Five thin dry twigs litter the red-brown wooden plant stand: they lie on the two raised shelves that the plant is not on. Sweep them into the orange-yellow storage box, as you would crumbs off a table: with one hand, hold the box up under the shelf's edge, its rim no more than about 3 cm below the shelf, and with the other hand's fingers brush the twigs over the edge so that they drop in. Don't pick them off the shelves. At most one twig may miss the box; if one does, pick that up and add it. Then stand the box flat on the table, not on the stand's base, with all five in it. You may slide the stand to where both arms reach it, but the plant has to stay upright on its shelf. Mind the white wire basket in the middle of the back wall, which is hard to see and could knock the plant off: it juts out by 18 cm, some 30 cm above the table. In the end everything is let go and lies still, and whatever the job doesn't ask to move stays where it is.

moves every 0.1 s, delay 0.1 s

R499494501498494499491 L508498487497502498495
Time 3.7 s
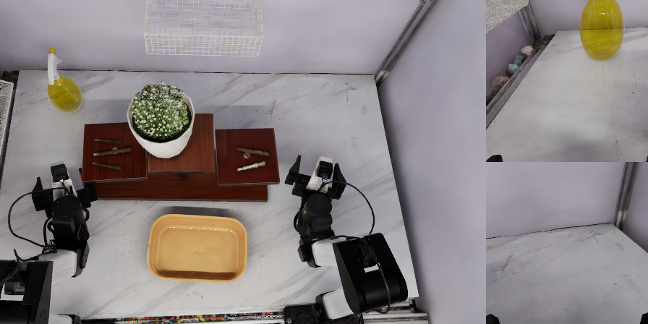C567 R578758358520515597598497480092 L415765345463533587593516534092

R498489501497489499491 L515497474494504496495
R497484502496486498495 L519495467493505494500
R493482502495482498490 L522495464491506493493
R489487504493479497490 L522504461487507493493
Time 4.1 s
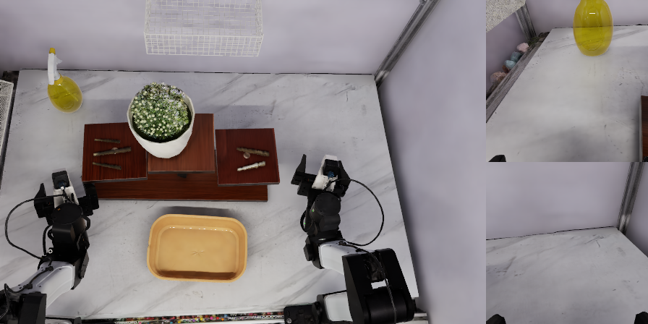C567 R580753358513516598599496488079 L420761338468536588595512529085

R489489504492479497495 L521511460485506493500
R486490504492478497490 L522514459483506493494
R485490503492477497491 L524516458481506493494
R486489502493478497495 L523514460482506494500
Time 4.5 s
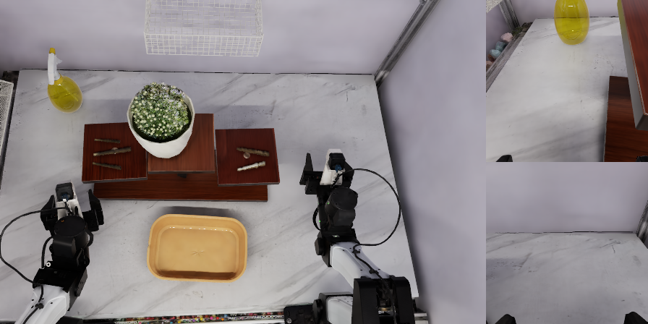C567 R579749360496522597600494505065 L428760327479546586598507520077

R485488501493478497490 L523507461484505494494
R483486500493477497490 L524502463486504493494
R484486500494478498495 L523498465488503494500
R484485499495478498490 L521497465488501495494
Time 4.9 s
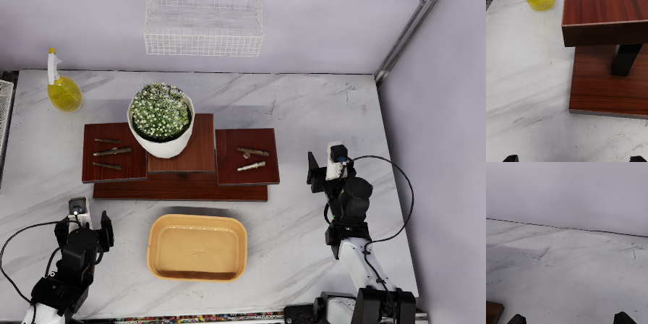C567 R578746361479528594597492524056 L439761316492558581600501509071

R483485498494478498490 L520496465489500496494
R483485498495479498495 L518494468490499496500
R482484498495478498490 L517492469491498496495
R481488497493478498490 L517491469492498496495
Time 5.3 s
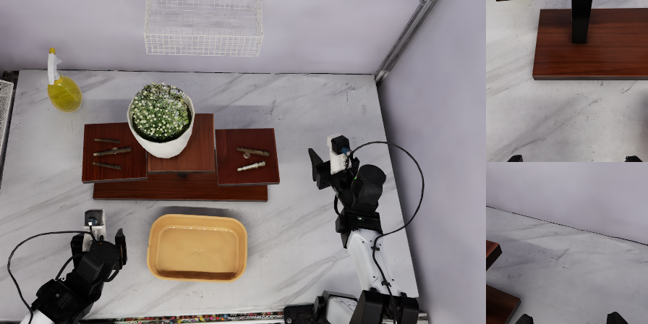C567 R575740362464532587591491541042 L450760307502567574600497501064

R482491497493479498495 L517490472493498496500
R481492497492479498490 L517491472492497496494
R481492496492479498490 L517491472492497496494
R482492496492480498495 L517490474493498495500
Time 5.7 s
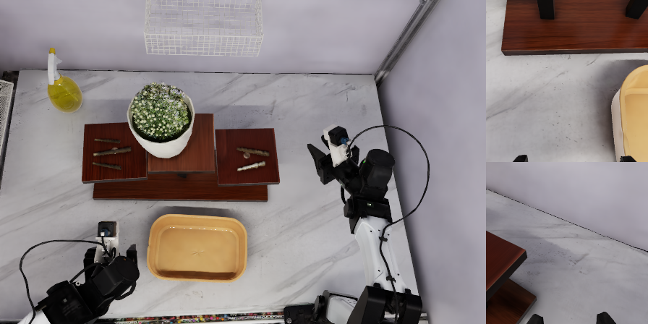C567 R571736363449538577581491557028 L460758297510574567599491495056

R482492494493480499490 L517489475493498495494
R483494493493481499490 L516490478493497495494
R484495492493482500495 L517490479494498496500
R486495492494485500500 L512491483495498496500
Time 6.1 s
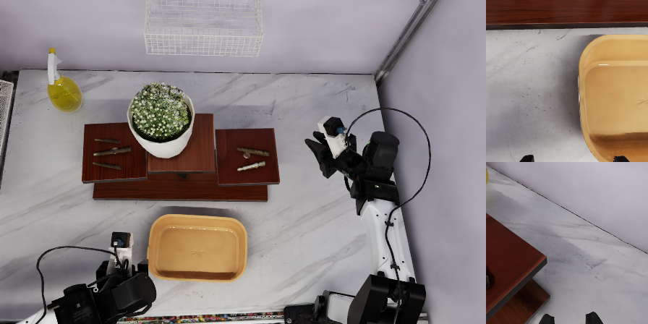C567 R567733364439543566571492570019 L468756289516578560599485493051

R484493492493483500491 L504493490497497497500
R483492493493481500491 L499494497499497498500
R483491494493481500495 L497494500500497499500
R485495490494485501500 L498494500
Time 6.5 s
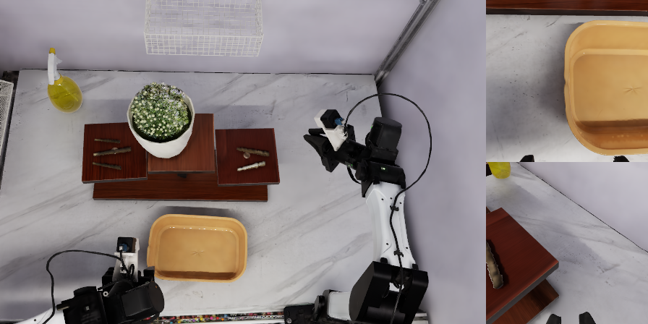C567 R565730365432547556560493580010 L470756287517580558598483495051

R485497487494487501490 L498494500
R484496488494487502490 L498494500
R483493492494486502500 L498494500
R484492492494486502500 L498496501
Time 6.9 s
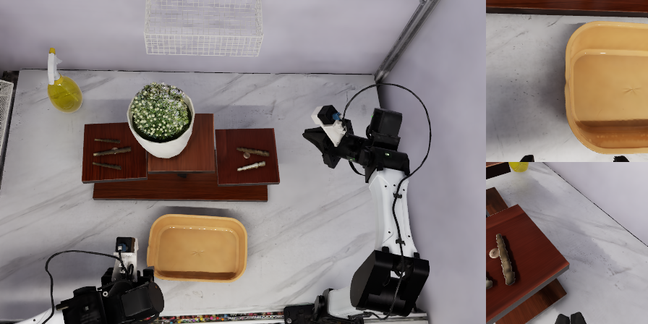C567 R563729365428551547552495585000 L470755287517580558598482496051

R483493490494486502500 L498498501
R485495489494489503500 L499498501
R487497488495492503500 L499498501
R490498489496494504500 L500498501
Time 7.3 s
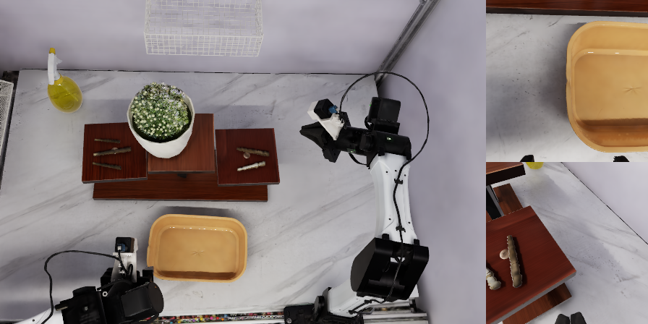C567 R561728365425553539545497589000 L470755287516580558598483496051

R491497491497495504500 L500498502
R492496493498496504500
R492496494498497504500
R493496496498497503500
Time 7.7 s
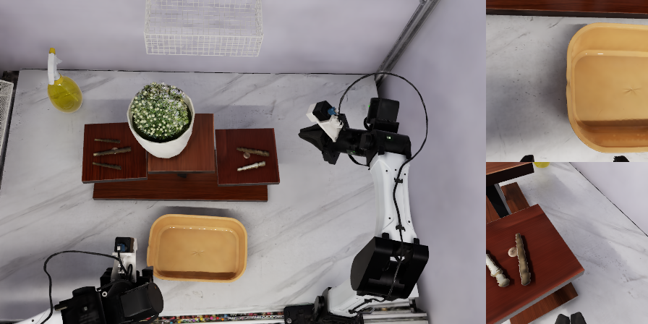C567 R560728363423553537543499590000 L470755287516580558598483496051

R495497497499498502500
R498498499
hold
hold
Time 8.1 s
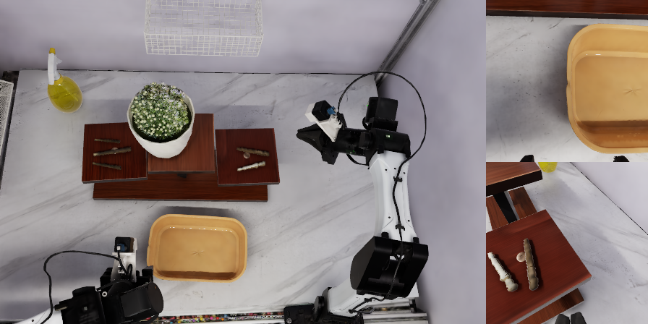C567 R559727362422551535541501591000 L470755287516579558598483496051

hold
hold
L503512509500500500494
L505524517500499500494
L505533521
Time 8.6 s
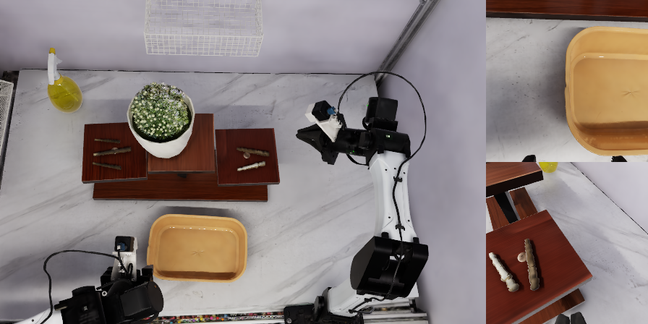C567 R559727362422551535541501591000 L470755290517578561598481498046

L507541520
L511541520498503500500
L513534517498504498500
L514528515499504497500
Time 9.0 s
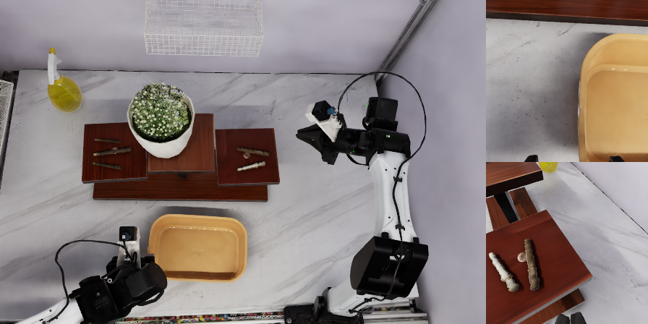C567 R559727362422551535541501591000 L469767297511579560599486501046

L514524513499505497500
L511524511499504497500
L507519506498504498500
L506517504498503498500
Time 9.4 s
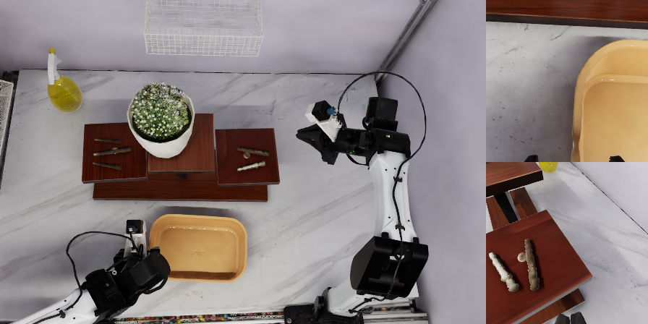C567 R559727362422551535541501591000 L472772302513579560599484500046

L506516503498503499500
L504519502497503500500
L502519501497503500500
L501518501497502500500
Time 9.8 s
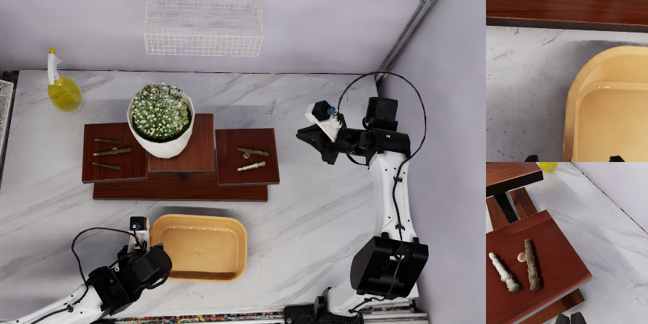C567 R559727362422551535541501591000 L473774304514578561599483499046

L501518501497502500500
L501518501497502500500
L500516499497502500500
L499514497497502500500
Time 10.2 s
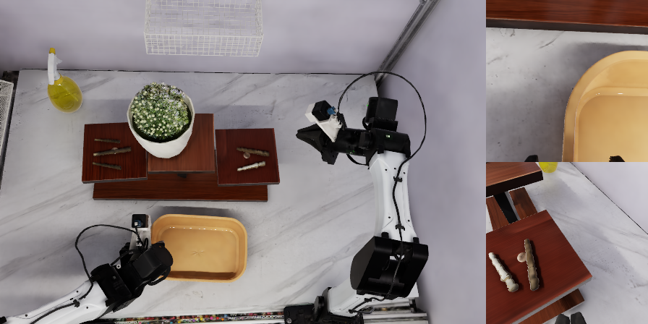C567 R559727362422551535541501591000 L474776306514578561599483499046

L499512495497503500500
L498512494496502500500
L497512494496502500500
L497512494496502500500
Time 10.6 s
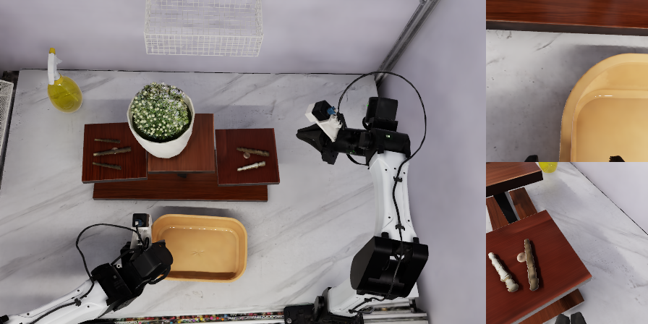C567 R559727363422551535541501591000 L474777306515578561598482498046

L498510495497502501500
L500506496
L501502499
hold
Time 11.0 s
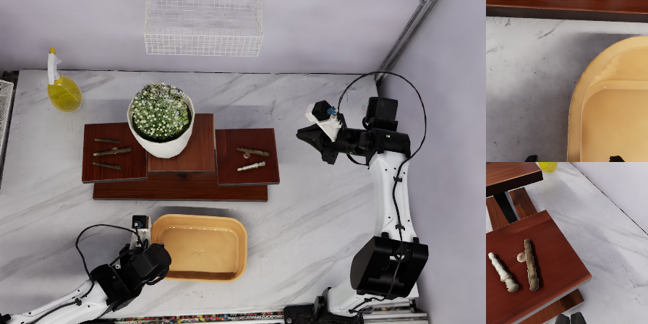C567 R559727363422551535541501591000 L473779305516580559598483497046

hold
hold
hold
L499501500500499500460
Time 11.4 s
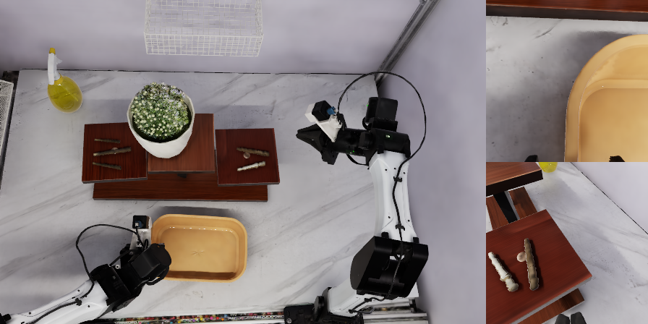C567 R559727363422552535541501591000 L474779305516580558598483497046

L499500500500499500460
L499500500500499500475
L499500500500499500494
L499500500500499500494
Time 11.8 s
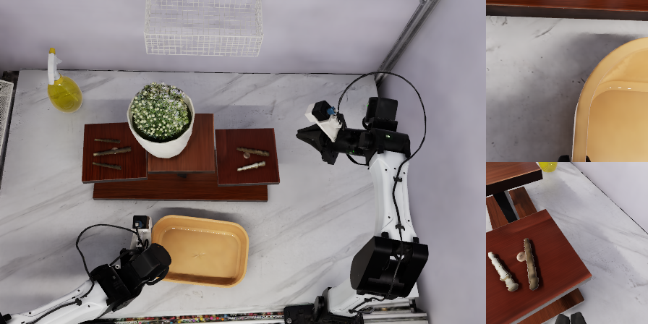C567 R559728363422552535541501591000 L474779305516580558598483496006

L499500500500499500494
L508485500500496500494
L516470501500493500494
L529463504501492500494
L540459508502491497494
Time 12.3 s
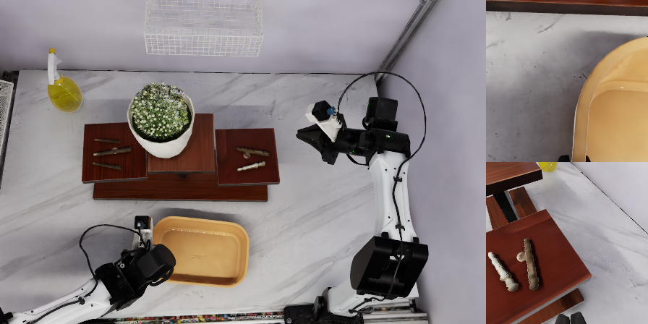C567 R559728363422552535541501591000 L476776304511582556599487499006

L541463510504490495494
L541468510504489495494
L541471509504490496494
L540473510504490495494
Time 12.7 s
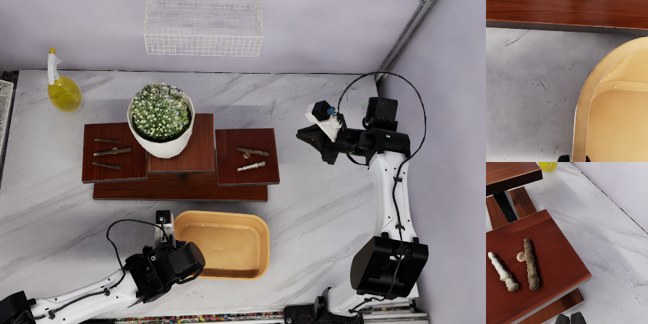C567 R559728363422552535541501591000 L489770305507582556599488505006

L531475509504492494494
L525476508505492494494
L522478508505493495494
L525478508505494496494
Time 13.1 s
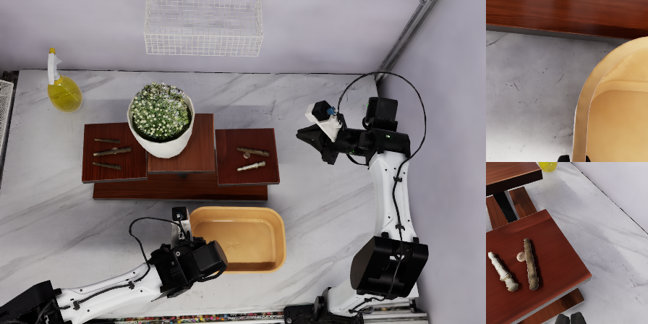C567 R559728363422552535541501591000 L496767306504582557599488510006

L524478508505494495494
L521478508505495495494
L518479508505495495494
L516480507505496495494
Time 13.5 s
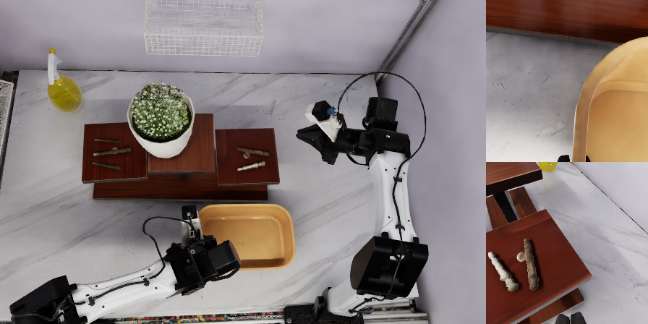C567 R559728363422552535541501591000 L501766307502582557598488513006

L517481507505496495494
L517481507505496495494
L517481507505497495494
L514481507505497495494
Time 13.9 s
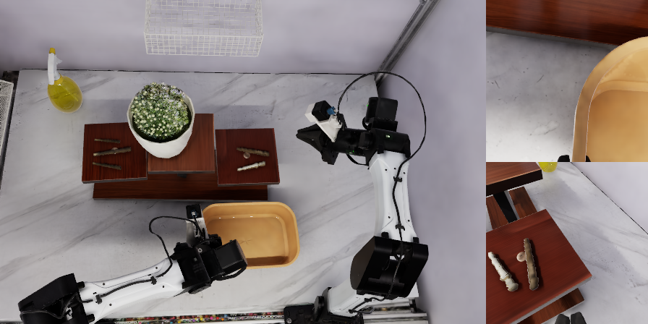C567 R559728363422552535541501591000 L504765307501583556598488515006

L511482507505497495494
L510483507506498495494
L510483507506498495494
L510483507506498495494
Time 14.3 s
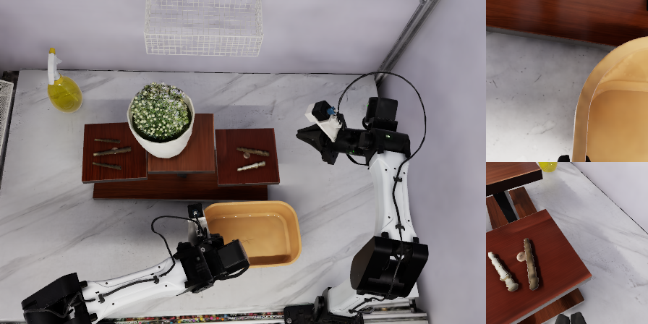C567 R559728363422552535541501591000 L504765307501583556598489515006

L510483507505498495494
L509485506505498495494
L506489504503499496494
L503495502
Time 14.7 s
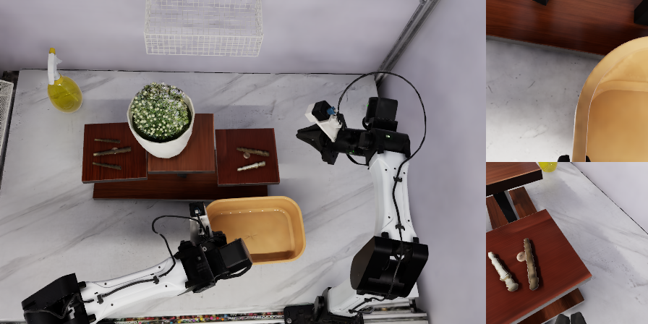C567 R559728363422552535541501591000 L506761309502580560598485516006

L502497501
L502497501
L502497501
L502497501
L501498501
L501498500
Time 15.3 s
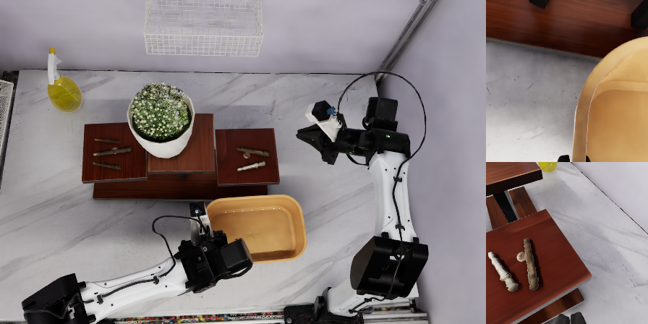C567 R559728363422552535541501591000 L506761309503580560597484516006

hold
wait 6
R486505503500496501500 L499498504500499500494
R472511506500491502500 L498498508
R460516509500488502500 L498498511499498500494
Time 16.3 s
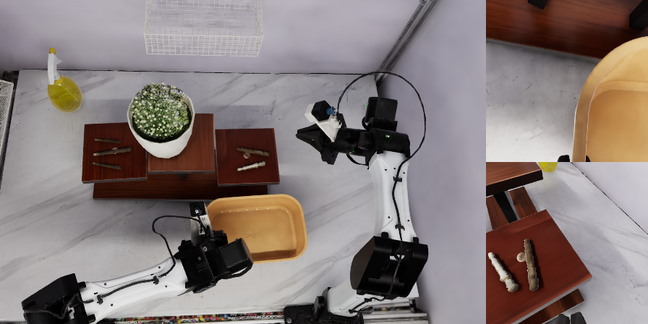C567 R556728363421551533538500592000 L507761309504580560597483516006

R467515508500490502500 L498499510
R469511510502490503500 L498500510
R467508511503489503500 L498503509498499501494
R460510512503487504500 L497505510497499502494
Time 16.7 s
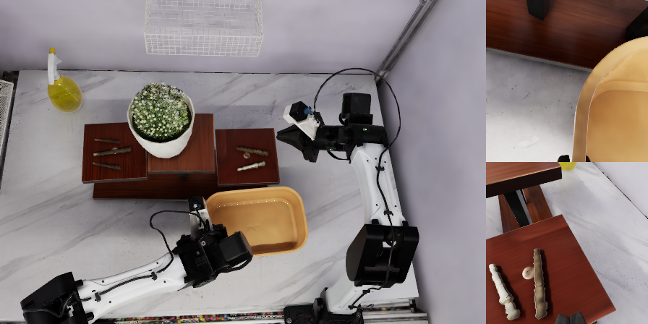C567 R546735364418552523528502596000 L506759312503579561597482518006

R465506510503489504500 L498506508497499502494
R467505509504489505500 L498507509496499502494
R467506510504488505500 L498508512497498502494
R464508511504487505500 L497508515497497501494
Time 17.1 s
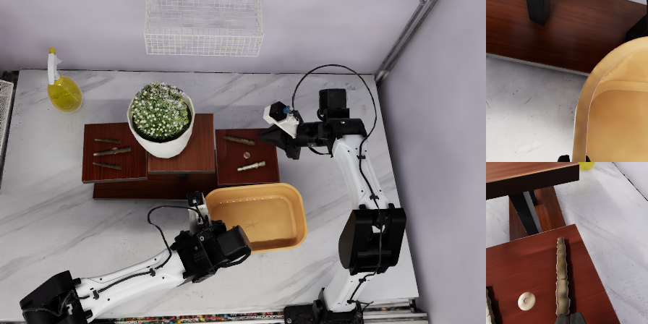C567 R536740366415551514518503598000 L506757314504580560597482518006

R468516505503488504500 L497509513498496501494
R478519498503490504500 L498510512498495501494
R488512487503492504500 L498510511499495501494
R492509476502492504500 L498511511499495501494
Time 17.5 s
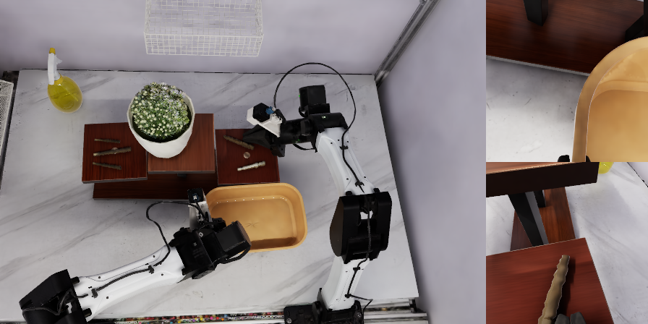C567 R528746367413549506508501600000 L506757315504581559597483517006

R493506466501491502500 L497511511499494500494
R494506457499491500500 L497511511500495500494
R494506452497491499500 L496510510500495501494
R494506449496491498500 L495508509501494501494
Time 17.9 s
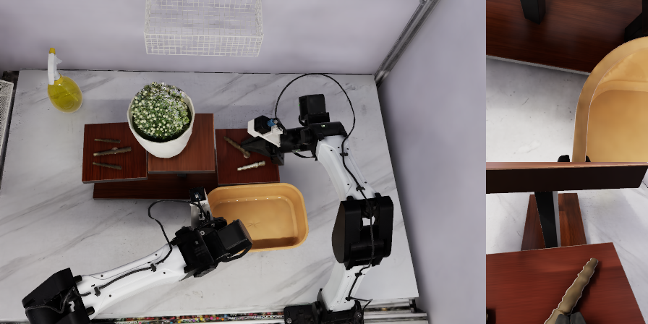C567 R527746359411545502501496600000 L507758315504582558597483516006

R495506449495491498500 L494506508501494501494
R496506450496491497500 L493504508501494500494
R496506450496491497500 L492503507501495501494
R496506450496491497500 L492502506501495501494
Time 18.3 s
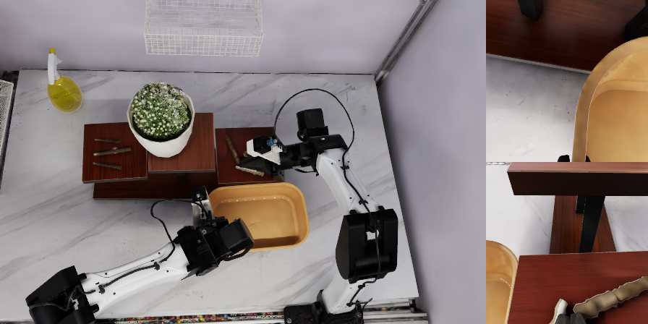C567 R527746346411545496493496600000 L507759316504582557597483517006

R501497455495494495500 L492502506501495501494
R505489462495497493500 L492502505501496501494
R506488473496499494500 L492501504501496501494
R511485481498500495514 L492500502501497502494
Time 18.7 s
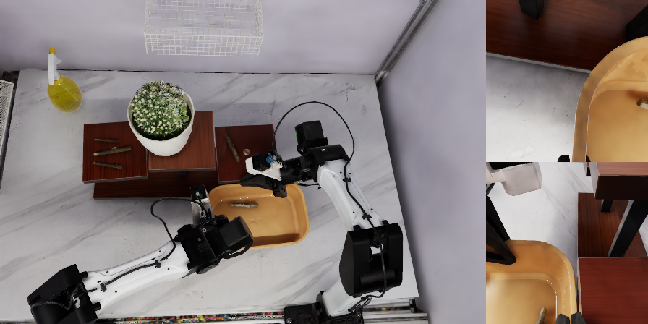C567 R528744336413548491489499599000 L507760317504582557596482519006

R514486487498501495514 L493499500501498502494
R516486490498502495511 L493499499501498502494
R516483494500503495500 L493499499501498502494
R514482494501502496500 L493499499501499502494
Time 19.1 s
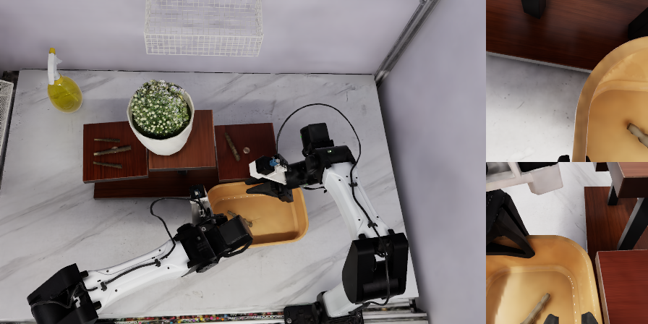C567 R531743334415552491491502600013 L507760317504582557596482520006

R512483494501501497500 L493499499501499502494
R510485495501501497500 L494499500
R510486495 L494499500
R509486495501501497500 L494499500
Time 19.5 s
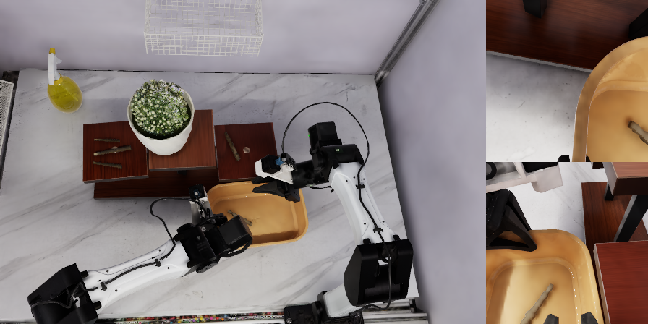C567 R534740333416554492492502600013 L507760317503582557596482520006

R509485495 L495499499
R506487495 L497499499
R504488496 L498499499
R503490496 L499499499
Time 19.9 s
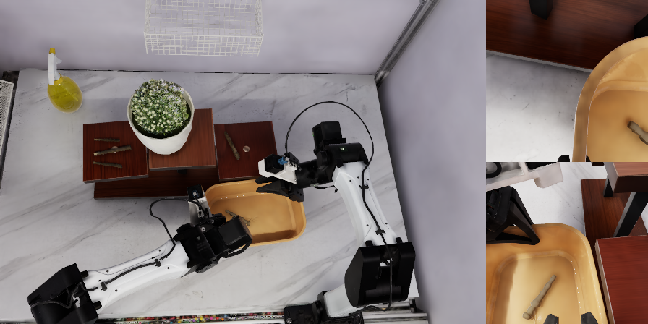C567 R536739333417555493493502600013 L504760318499581559596484524006

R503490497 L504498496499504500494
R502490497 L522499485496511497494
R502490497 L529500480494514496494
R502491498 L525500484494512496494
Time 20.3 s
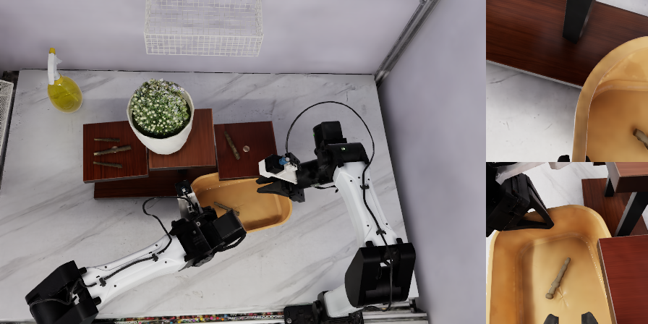C567 R536738333417556493493501600013 L500760320492578562595487529006

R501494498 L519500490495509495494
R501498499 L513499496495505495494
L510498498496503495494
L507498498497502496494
